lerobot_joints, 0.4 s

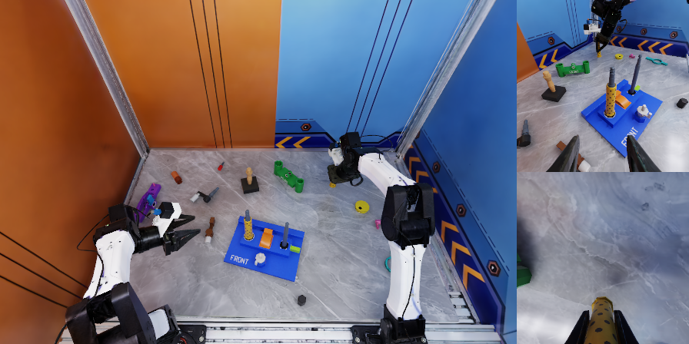R joints 7 128 107 -44 -3 -6, 524 -234 79, 41 10 -91, 23 -97 0, 21. L joints 26 71 46 -56 75 80, 247 243 204, 46 -85 -25, -88 -47 -1, 46. Camera -135 49 872, 66 1 -75, 1 -100 -1
{"right_j1.pos": 7.0, "right_j2.pos": 127.9, "right_j3.pos": 106.5, "right_j4.pos": -44.3, "right_j5.pos": -3.4, "right_j6.pos": -6.0, "right_grip.pos": 23, "left_j1.pos": 26.0, "left_j2.pos": 70.8, "left_j3.pos": 45.8, "left_j4.pos": -55.6, "left_j5.pos": 75.2, "left_j6.pos": 80.1, "left_grip.pos": 51}

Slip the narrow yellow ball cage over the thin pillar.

{"right_j1.pos": 17.5, "right_j2.pos": 116.0, "right_j3.pos": 110.2, "right_j4.pos": -58.2, "right_j5.pos": -9.3, "right_j6.pos": -16.1, "right_grip.pos": 0, "left_j1.pos": 26.0, "left_j2.pos": 70.8, "left_j3.pos": 45.8, "left_j4.pos": -55.6, "left_j5.pos": 75.2, "left_j6.pos": 80.1, "left_grip.pos": 51}
